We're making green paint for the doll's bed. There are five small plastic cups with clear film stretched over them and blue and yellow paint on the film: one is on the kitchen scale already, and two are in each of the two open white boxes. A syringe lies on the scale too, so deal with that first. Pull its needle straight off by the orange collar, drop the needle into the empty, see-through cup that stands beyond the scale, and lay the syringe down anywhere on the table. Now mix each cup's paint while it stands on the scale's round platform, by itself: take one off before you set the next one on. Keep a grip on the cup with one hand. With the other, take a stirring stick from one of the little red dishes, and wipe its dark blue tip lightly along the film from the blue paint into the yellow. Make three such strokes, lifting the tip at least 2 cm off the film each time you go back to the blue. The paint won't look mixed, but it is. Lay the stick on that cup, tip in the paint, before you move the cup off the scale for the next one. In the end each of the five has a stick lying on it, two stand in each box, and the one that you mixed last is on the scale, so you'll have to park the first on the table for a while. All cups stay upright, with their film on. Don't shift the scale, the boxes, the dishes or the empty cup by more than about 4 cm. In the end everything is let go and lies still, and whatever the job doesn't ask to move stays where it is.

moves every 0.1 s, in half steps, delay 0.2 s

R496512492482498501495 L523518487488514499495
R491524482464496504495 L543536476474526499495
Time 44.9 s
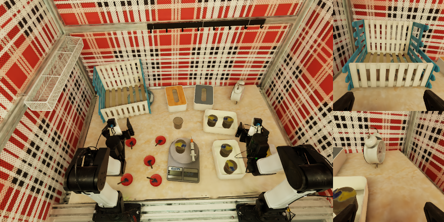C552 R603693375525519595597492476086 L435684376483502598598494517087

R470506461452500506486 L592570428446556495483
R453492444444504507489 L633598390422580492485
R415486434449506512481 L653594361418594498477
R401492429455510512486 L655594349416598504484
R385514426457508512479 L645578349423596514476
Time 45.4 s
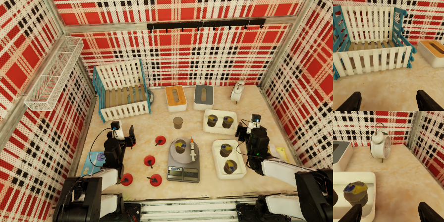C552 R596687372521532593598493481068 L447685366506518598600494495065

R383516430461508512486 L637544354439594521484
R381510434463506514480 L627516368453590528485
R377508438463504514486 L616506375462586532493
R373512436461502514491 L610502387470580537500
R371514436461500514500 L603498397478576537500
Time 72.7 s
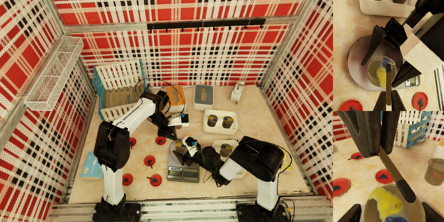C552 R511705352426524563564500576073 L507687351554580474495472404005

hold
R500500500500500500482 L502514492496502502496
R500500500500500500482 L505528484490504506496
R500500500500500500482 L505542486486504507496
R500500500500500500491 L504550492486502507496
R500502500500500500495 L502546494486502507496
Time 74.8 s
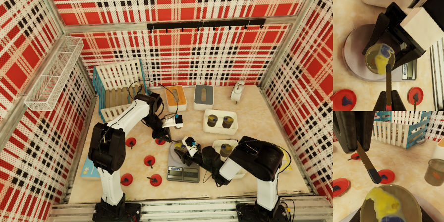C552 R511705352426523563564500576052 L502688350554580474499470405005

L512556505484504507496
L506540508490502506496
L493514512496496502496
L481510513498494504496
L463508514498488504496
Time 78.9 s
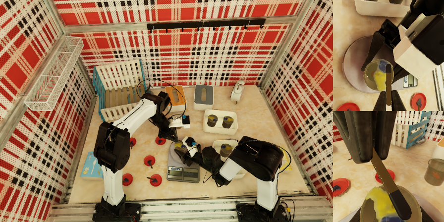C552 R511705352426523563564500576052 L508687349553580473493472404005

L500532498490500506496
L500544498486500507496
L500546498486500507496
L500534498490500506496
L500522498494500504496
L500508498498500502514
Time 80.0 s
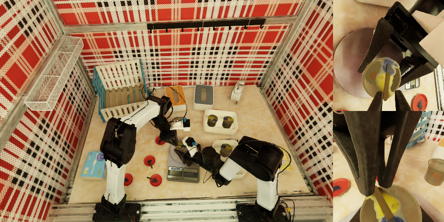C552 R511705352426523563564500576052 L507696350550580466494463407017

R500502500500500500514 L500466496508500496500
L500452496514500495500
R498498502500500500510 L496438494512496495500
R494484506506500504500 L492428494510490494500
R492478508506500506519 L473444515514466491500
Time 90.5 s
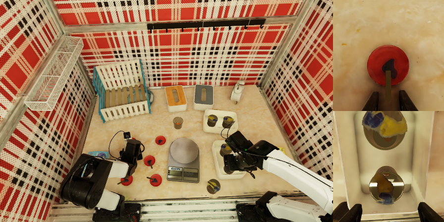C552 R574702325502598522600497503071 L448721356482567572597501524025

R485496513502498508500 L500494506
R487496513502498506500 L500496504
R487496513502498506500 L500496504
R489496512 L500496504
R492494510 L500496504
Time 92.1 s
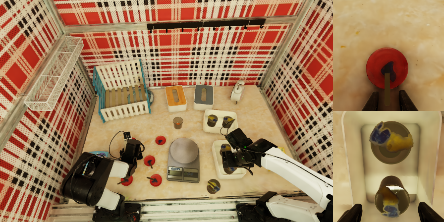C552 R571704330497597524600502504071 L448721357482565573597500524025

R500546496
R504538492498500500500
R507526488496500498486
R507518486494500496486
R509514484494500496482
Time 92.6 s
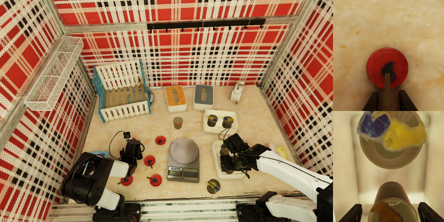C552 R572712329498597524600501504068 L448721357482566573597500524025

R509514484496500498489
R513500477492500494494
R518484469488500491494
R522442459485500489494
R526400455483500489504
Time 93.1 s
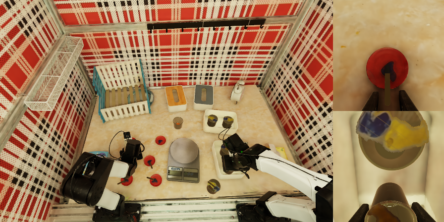C552 R572712329498597523600501504053 L448721357482566573597500524025

R503388478490494494500
R484402493496486496500
R435442519498470498500
R392468541502454500500
R359492553502436500500 L500500500
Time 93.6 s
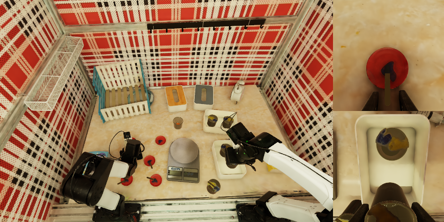C552 R570693330497597523600501507053 L448721357482566573597500524025

R347502557504426502500 L500500502
R343506557504422502500 L500502500500500500493
R345510555502420502500 L500504500500500500493
R353522549502426502500 L502502502500500500478
R362532545502434502500 L502500502502500500482
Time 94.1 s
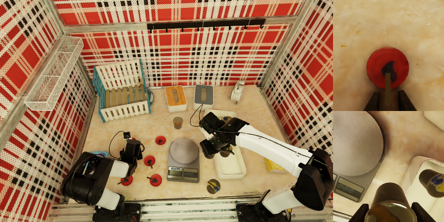C552 R543692342490598519589500546053 L448721357482566573597501524021

R388544533502450502500 L500498496498502500495
R411552528504464504500 L500496492494502502500
R449550512502480504500 L507482474480522505500
R472544503502492504500 L514466459465542510500
R486530493500496502507 L538428454461582510496
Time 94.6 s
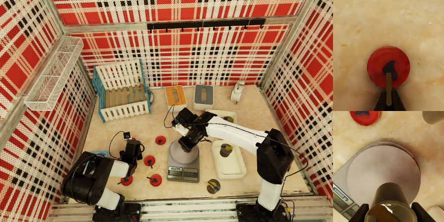C552 R521700352484597516569500572053 L448721356481567572597502523005

R497530484496498498500 L562404451459618512496
R501526480494498496517 L572392457467632516496
R503524478494498496517 L580390462477634519496
R493518488502498504524 L588404466487630523496
R484510497511498515514 L590410470495626524496
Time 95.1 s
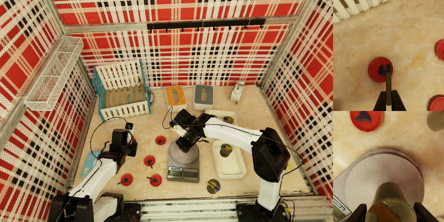C552 R519702353482597517568500573064 L451700355508574567596511476005

R467490510532498538508 L599432477503622526496
R453462524551498559500 L607446483511620527496
R446426531572498582500 L619464482517620525496
R436400541587498596500 L627470482523622523496
R446388531593498605500 L629476482527622517496
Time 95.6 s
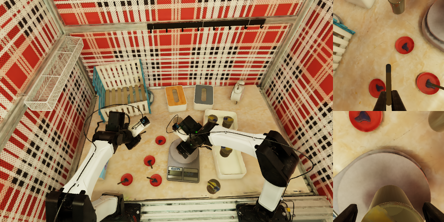C552 R519707353471591528568499573083 L465685356537578550554526420005

R455376524597496609500 L629478480529622513496
R469378511595496607500 L635478476532622508496
R486380495593496605500 L639478475534622504496
R497414488578496588490 L647486473532616498496
R507460478561496569490 L649494475532612492496
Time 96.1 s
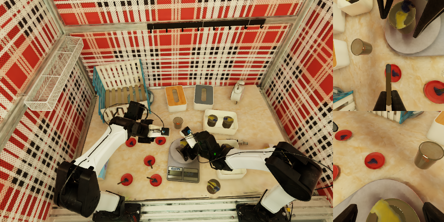C552 R516701355438552559568499573083 L488684355555579527483543411005

R515504473534498540493 L615510478516580491496
R515528473511498517500 L579518482504548492496
R505498482508498510500 L543506482498524492496
R496476492508498510500 L529488487498514490496
R496480490506498510500 L523478489498510490496
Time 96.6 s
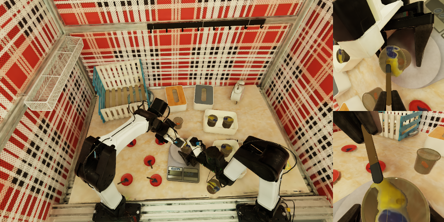C552 R518708353430528565568499573073 L509689354562578505441551437005

R496484490504498508500 L521478489498508490496
R498488490502498506500 L521480487496508490496
R499492488 L521480487496506490496
R499494488 L517482489496506492496
R498494490 L512488491496504494496
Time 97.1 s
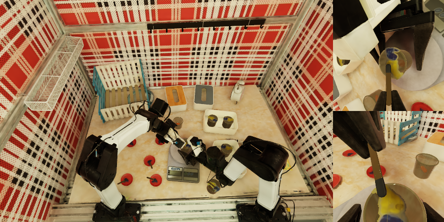C552 R517706353429525566568499573073 L510689354563577504440552439005

R498494496 L506494492
R500494500 L500502494
L498504496
L498504496
L498504498
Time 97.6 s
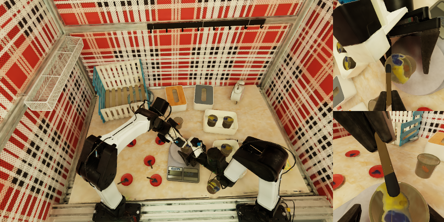C552 R517705352428524566568500574073 L512686353566575502441554440005

hold
hold
hold
hold
hold
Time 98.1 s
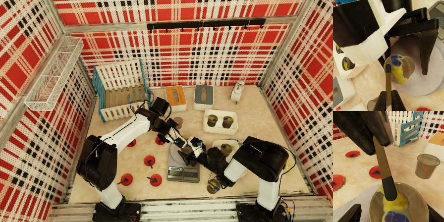C552 R517705352428524566567500574073 L512687353566575502441554440005

hold
hold
R500502500500500500482 L504516494496502504496
R500502500500500500482 L511530488494504506496
R500500500500500500483 L511544488490504508496
R500500500500500500492 L506550494488502509496
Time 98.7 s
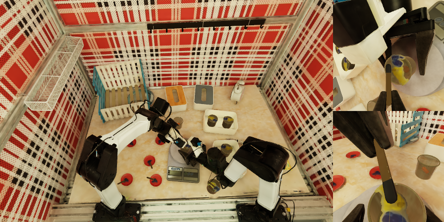C552 R517705352428523565567500574060 L513687352566575501440553440005

R500502500500500500495 L500546500490500508496
R500504500500500500495 L498540502492498508496
R500504500500500500495 L490522508496496504496
R500504500500500500505 L479512511498492504496
L463512518498488504496
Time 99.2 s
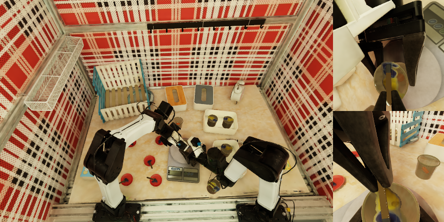C552 R517705352428523565567500574052 L514695351563578494437546437005

L451510522498484504496
L443510523498482504496
L443510523500482506496
L455482514510488504496
L466454508520490501496
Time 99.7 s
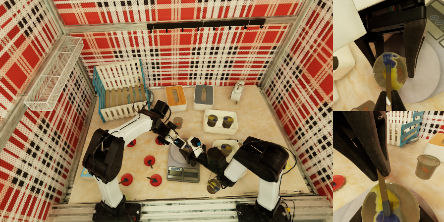C552 R517705352428523565567500574052 L510695353565576495441546433005

L488434497526498499496
L508422490528504495496
L529460485516510499496
L543500484504514502496
L536532492496512508496
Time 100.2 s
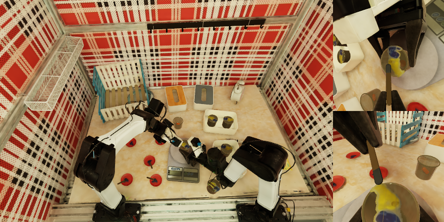C552 R517705352428523566567500574052 L508688353566575503444552436005

L522556503489506512496
L508554508489502512496
L502540510494500510496
L489516515500496506496
L477508519502492504496
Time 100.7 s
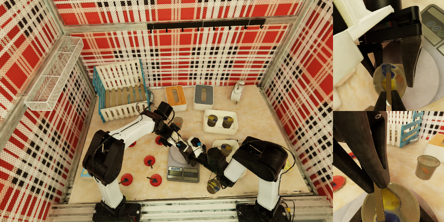C552 R517705352428523566567500574052 L514695350563577493438546437005

L461508524502488504496
L449506528502484506496
L441508529502482506496
L439508527504482508496
L451480518512486505496
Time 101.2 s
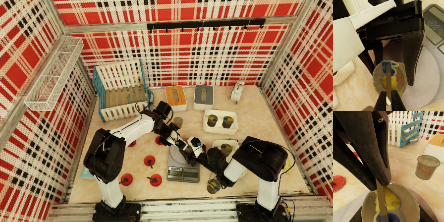C552 R517705352428523566567500574052 L512695352565576493440545434005

L463452510520490503496
L488434499526498499496
L510422492528504495496
L529462485516510499496
L543500482506514502496
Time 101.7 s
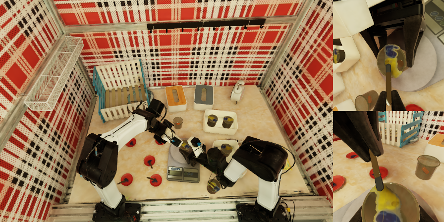C552 R517705352428523566567500574052 L507690354566575502444550434005

L536534492496512508496
L524556503489506512496
L507554512491502512496
L501540512494500508496
L491516516500496504496
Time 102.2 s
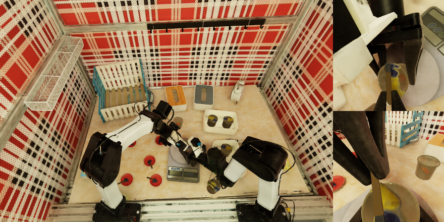C552 R517705352428523566567500574052 L514693350564577495438547437005

L479506521504494504496
L463506524504488504496
L449506530504484504496
L440506531504482506496
L438506533506482508496
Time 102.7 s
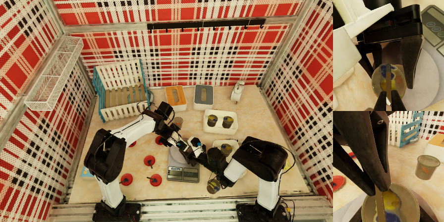C552 R517705352428523566567500574052 L514696350564576492438545435005

L451478522514486507496
L463450510522490501496
L510440490524506499496
L555440477524518497496
L551464482516518499496
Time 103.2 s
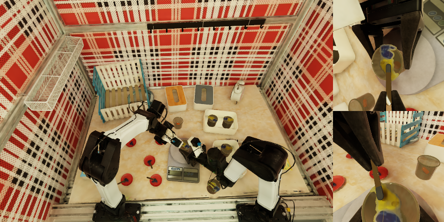C552 R517705352428523566567500574052 L507693354565576499444547432005

L532478492512510501496
L504490508508500500496
L493492516506496502496
L493492516506498502496
L493492516506498502496
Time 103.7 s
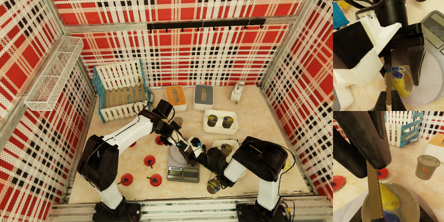C552 R517705352428523566567500574052 L515688349566575498438552441005

L493494514506498500496
L494498510
L496500504
hold
hold
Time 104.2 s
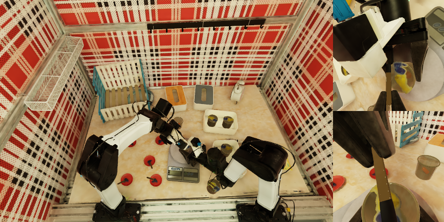C552 R517705352428523566567500574052 L514687351566575500439553441005

hold
L498516504496498502496
L494532506492498504496
L494546506488498507496
L498556504486498509496
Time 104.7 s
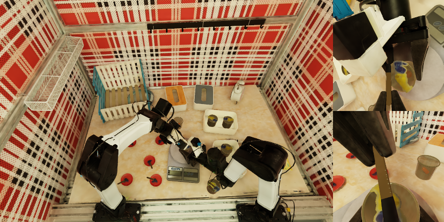C552 R517705352428523566567500574052 L514687351566575500439553442005

L500548500486500507496
L500534500490500506496
L502520498494500502514
L502512498496500502506
L502504498498500500515
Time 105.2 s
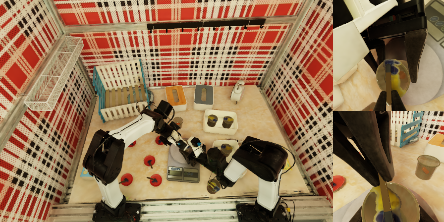C552 R517705352428523566567500574052 L513694352562578496437547438006

L500500498498500500508
L500492498500500498506
L500486498502500498500
R502502500500500500514 L500470496506500494500
L500454496510500492500
